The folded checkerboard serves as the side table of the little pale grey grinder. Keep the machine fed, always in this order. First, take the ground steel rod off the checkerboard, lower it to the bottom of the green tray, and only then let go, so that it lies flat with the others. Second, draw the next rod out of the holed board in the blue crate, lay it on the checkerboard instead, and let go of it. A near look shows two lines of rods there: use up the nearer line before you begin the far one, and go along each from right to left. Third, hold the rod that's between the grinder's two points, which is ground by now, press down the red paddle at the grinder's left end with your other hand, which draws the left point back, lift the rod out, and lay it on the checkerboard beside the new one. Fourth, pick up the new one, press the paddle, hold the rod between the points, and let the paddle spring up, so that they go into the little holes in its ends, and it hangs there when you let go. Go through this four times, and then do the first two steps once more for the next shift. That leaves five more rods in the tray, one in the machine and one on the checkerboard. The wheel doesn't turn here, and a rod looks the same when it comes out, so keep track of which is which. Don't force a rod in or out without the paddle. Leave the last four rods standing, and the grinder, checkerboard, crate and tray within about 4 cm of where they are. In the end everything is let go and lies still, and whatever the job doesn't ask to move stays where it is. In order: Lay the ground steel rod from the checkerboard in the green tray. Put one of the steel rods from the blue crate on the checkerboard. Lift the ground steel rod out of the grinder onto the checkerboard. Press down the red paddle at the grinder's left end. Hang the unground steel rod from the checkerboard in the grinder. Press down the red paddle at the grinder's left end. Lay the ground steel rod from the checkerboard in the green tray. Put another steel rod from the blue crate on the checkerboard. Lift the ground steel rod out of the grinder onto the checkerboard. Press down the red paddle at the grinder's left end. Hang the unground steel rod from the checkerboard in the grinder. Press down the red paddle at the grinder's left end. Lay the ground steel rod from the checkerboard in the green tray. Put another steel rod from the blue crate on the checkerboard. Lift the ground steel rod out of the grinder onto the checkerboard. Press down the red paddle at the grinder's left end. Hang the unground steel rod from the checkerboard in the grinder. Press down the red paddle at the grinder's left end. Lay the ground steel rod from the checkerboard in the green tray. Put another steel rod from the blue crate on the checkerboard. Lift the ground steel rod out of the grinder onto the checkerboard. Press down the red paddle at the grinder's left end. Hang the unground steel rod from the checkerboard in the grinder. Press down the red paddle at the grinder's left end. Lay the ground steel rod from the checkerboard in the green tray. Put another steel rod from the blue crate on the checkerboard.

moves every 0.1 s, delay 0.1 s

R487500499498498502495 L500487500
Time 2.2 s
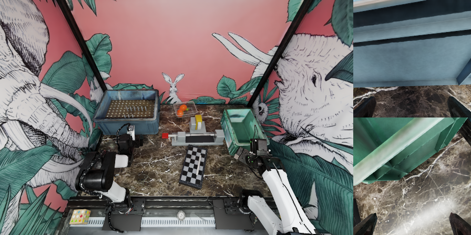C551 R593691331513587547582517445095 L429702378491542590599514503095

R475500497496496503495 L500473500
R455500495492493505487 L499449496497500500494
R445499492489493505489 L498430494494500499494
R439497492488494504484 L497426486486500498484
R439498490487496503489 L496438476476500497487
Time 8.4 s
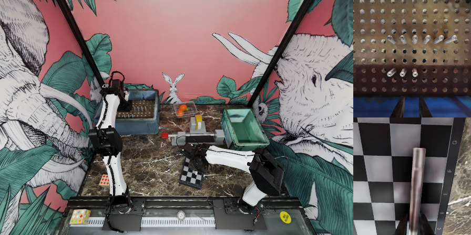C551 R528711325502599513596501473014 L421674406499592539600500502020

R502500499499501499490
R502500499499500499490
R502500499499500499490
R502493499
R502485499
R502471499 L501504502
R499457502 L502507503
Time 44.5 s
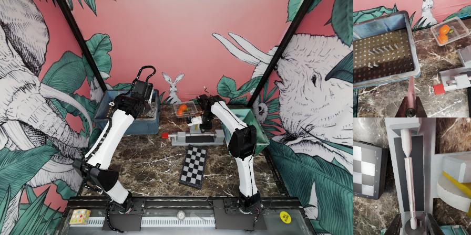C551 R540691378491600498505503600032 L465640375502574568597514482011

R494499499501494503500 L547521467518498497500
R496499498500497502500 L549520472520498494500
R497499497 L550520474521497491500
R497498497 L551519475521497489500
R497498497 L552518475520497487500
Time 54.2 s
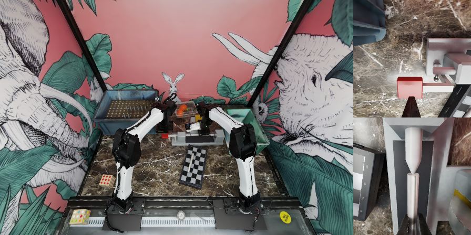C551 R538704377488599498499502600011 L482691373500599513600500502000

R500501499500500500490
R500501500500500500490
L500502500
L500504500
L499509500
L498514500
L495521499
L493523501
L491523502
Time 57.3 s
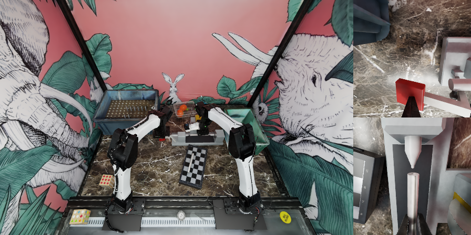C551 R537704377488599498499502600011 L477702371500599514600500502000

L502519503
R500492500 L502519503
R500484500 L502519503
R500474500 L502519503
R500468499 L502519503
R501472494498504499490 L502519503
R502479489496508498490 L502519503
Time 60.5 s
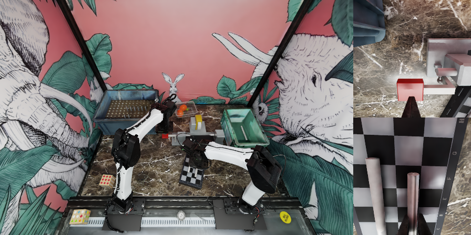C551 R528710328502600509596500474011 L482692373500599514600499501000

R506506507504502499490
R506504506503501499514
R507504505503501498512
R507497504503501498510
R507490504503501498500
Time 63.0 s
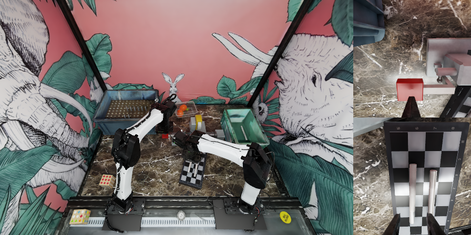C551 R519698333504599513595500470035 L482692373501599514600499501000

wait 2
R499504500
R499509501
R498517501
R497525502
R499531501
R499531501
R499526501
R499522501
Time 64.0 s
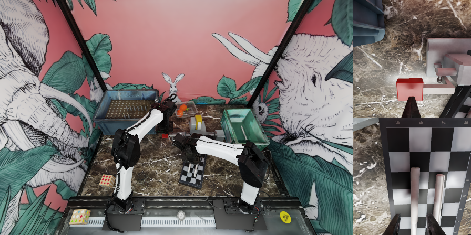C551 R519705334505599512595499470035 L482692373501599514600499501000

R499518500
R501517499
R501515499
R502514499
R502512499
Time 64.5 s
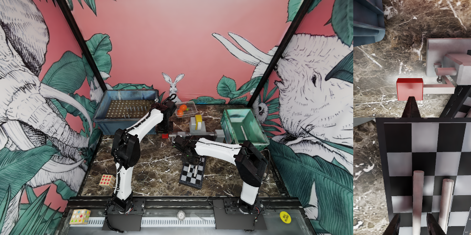C551 R518709334503599513595501470035 L482692373501599514600499501000

R503511498
R503510498
R503509498
R503509498
R503509498
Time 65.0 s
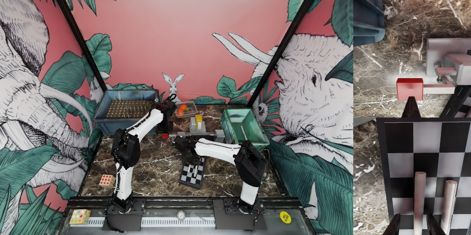C551 R518710334503599514595501470035 L482692373501599514600499501000

R503508498
R502505498
R501502499
R501502499
R501502499500500500465
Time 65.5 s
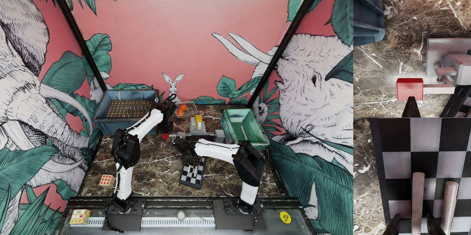C551 R518711334504599513595500470035 L482692373501599514600499501000

R501502499499500500465
R502502498499500500486
R504502497499500499490
R504502497499500499490
R504502497499500499490
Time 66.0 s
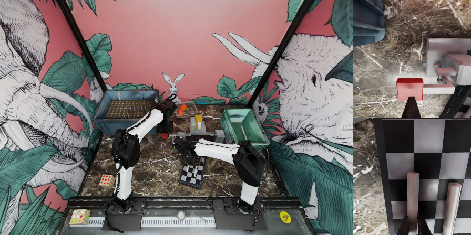C551 R518711334503599514595502470011 L482692373501599514600499501000

R504502497
R504502497
R504502497
R504502497
R503502497
R504502497
R503502497
R503502497
R504498497
R504493497
R503484497
R504474497
R503464499498497499490
R499457504500495501490
R500457510499486502490
R504460512498478501490
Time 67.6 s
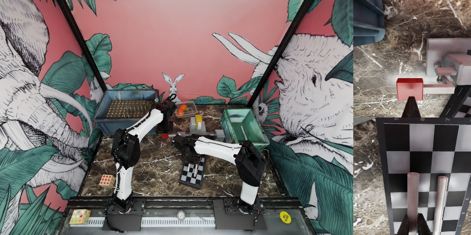C551 R519706334506599511596497473011 L482692373501599514600499501000

R510464519496469501490
R511467524495462502490
R512470528495457502490
R511474528495454502490
R509479528495452502490
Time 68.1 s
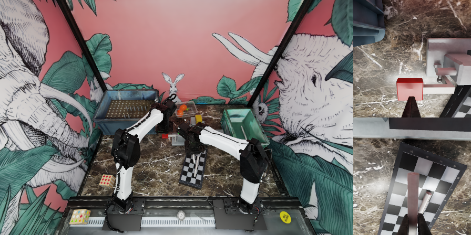C551 R523696343503600508600496507011 L482692373501599514600499501000

R509483528495451503490
R509484528495450504490 L499505500
R509484529496450505490 L499509500
R507484530497450505490 L496516501
R506486530498450506490 L495519503
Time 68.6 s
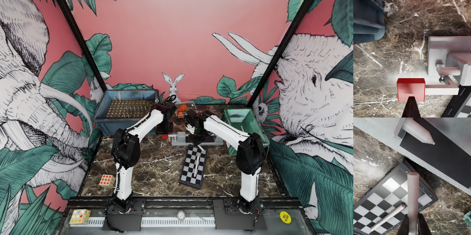C551 R530693356500600503582498557011 L482694372500599512600500501000

R506489530499450507490 L493520505
R506490530500451508490 L493520506
R506492530500451508490 L491527506
R504493531501451509490 L490531506
R502500525502455509490 L492533506
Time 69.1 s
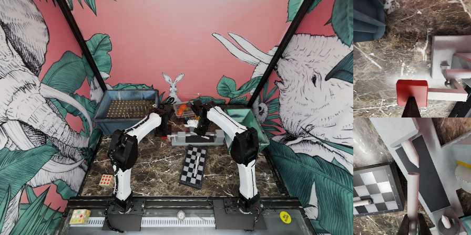C551 R535692370496600500541502591011 L479698371501599515600499501000

R500505519502460509490 L495533506
R497510511501469508490 L498531506
R493513509502478508490 L500530506
R491510507502486507490 L503526506
R492508504502492506490 L504524506
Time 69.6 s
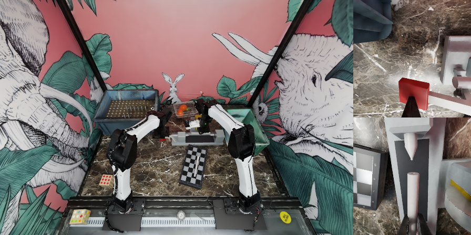C551 R538698377493600497504503600011 L476702371499599515600501502000

R492502504502495506490 L505522506
R493499503501497506490 L505522506
R493494503501498506490 L505522506
R493493502501498506490 L505522506
R494493501500499506490 L505522506
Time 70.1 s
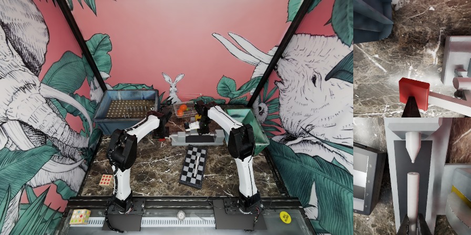C551 R538701377492600498500502600011 L476702371499599515600501502000

R494494501500499506490 L505522506
R495494500500499505490 L505522506
R496494501501499503490 L505522506
R497494501 L505522506
R498495501 L505522506
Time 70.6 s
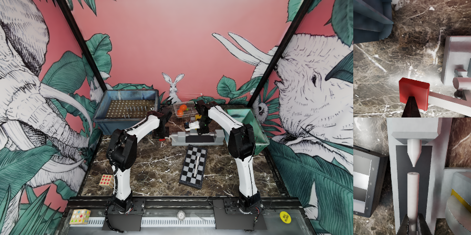C551 R537701377488599497498503600011 L476702371499599515600501502000

R499495501 L505522506
R499495501 L505522506
R500495501 L505522506
R500495501 L505522506
R500495501 L505522506
R500495501 L505522506
R500496501 L505522506
R500496501 L505522506
R500497501 L505522506
R500498501 L505522506
L505522506
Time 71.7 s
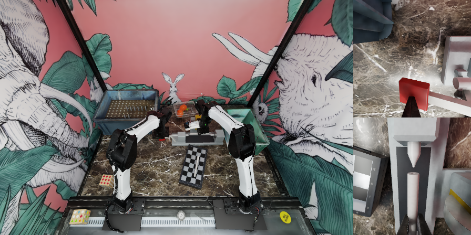C551 R536700377487599497498502600011 L476702371499599515600501502000

L505522506
L505522506
L505522506
L505524506
L505526506
L505527506
L506528506
L506526506
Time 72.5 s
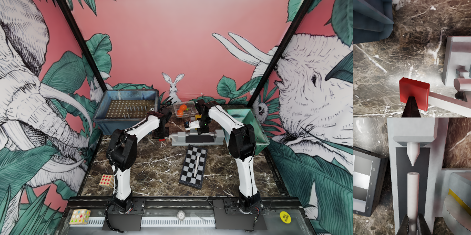C551 R536700377487599498498502600011 L475703371498599515600501502000

L506525506
L507525506498501498500
L507525506498502498500
L507525506498501498500
L507524506498501498500
L507525506498501498500
L507525506498501498500
R501503501 L506525506498501498500
R501506501 L506525506
R502510501 L506525506498501498500
R502514501 L507524506498501498500
R503516500 L507525506498501498500
R503516498 L507525506498501498500
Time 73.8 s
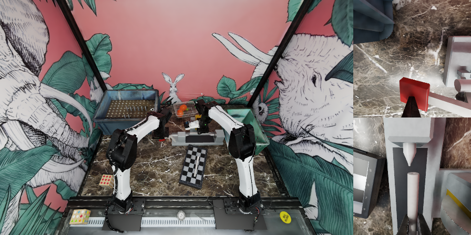C551 R536701378487599499498501600011 L475703371498599515600501502000

R503513499 L507525506498501498500
R503512498 L507524506498501498500
R503510498 L506525506498501498500
R504510497 L506525506
R504510497497499499490 L506524506498501498500
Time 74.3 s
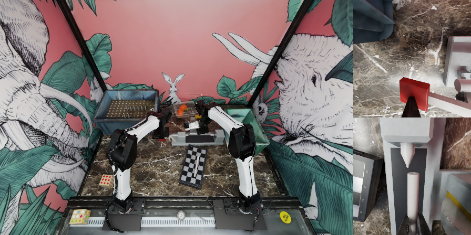C551 R536702379487599500498500600011 L475703371498599515600501502000

R504510496497499499490 L507525506498501498500
R503509497 L507525506498501498500
R502508497 L507525506498501498500
R501506498 L507524506498501498500
R500505499 L506525506498501498500
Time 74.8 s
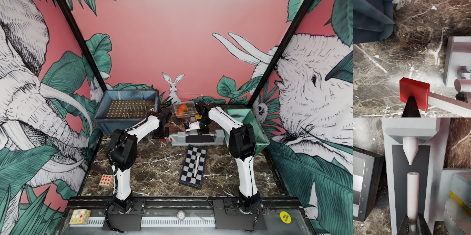C551 R537703378487599499498501600011 L475703371498599515600501502000

R500505499 L506525506498501498500
R500504500 L506525506498501498500
R500503500 L507524506498501498500
R500502500 L507524506498501498500
L507525506498501498500
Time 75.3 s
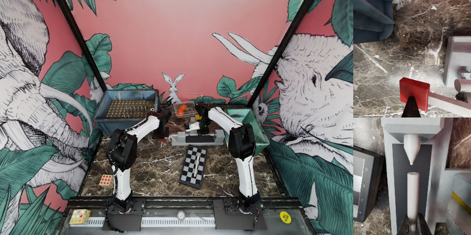C551 R537704378488599498497502600011 L475703371498599515600501502000

L507525506498501498500
L507525506498501498500
L507519506498501498500
L507513506498501498500
L508504506498501498500
L509496506
L509493505
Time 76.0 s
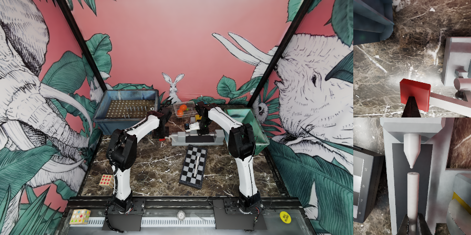C551 R537704378488599497497502600011 L476701371499599516600501502000

L509494503497501499500
R497499500 L509496501496501501500
R497499502 L510496500496500501500
R498499502 L510495499496500501500
R498499502 L509495499496499502500
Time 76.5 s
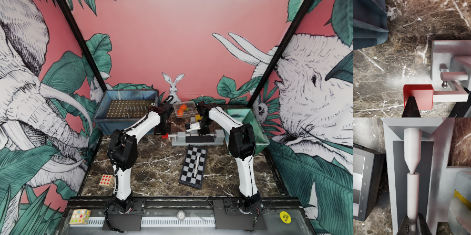C551 R538704378488599496498503600011 L480695373502599517600498501000

R498499502 L507494500497499501500
R498499502 L506494500497499501500
R498500502 L502500500497499502500
R498499501 L501504501497500502500
L501508501497500502500
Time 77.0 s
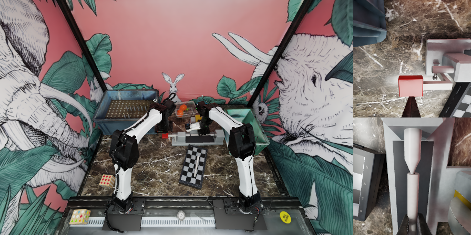C551 R538704378488599496498503600011 L482690372502599516600498501000

L501509502497500501500
L502508503
L502507504
L502506503
L501503502
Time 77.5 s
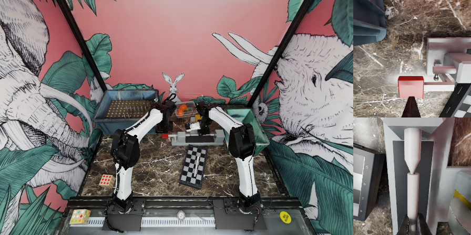C551 R538704378488599496498503600011 L482691373501599514600499501000

hold
hold
hold
hold
hold
R499500501500500500524 L500489500
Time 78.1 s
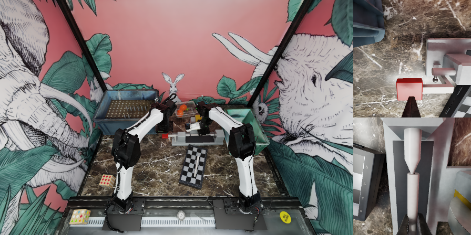C551 R538704378488599496498503600011 L482691373501599514600499501000

R499500501500500501524 L500478500
R499500501500500501519 L496463501501500500514
R506503497 L489456499501500500506
R509496495496502499500 L474457499501500500500
R508488494496502499500 L461462500501500500500
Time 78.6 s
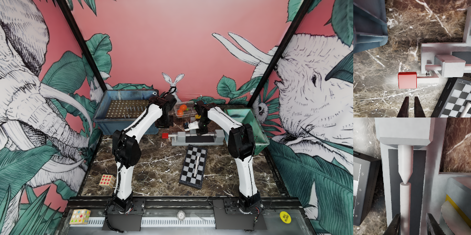C551 R535703379487599500496499600033 L483679375504598518600496501005

R507478494496502499500 L445468504502500500506
R506473494497502499500 L439466507505501500506
R506478488495507498500 L437466513509503499506
R507486481493512497500 L438468519511504499500
R505493470492523496500 L439477526512505499500
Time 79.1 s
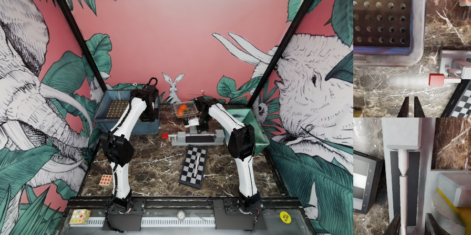C551 R535695380486599501499498600033 L461670380503598521600496505009

R503494463493531495500 L440484533512505500500
R500493455495538494500 L441489538513506501505
R497490457498542495500 L442492543513506502505
R497491459500546495500 L444504546513506504506
R498494462501548495500 L444511546513505504500
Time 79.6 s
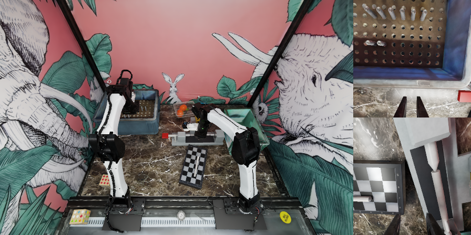C551 R533695364492600496533506594033 L434665393502595533600496506015

R499496462502549495506 L454519541510505504500
R499496462503549495506 L462524538507505504500
R499495462504550496500 L478528531504505503500
R499493463505550497500 L489529525502505501500
R499494463506550498500 L495522518502503500500
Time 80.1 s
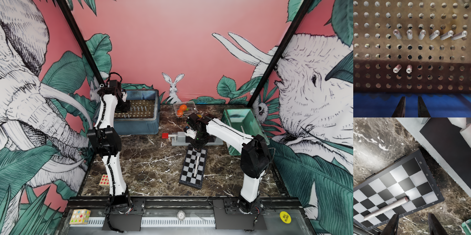C551 R530695347497600499577503564039 L418676405499593536600500504017

R500495463506551498500 L497519514501502500500
R500497463507551499500 L497513509
R501498464507551499500 L498509506
R502502467508549500505 L498504505
R503506471508548500505 L498503504
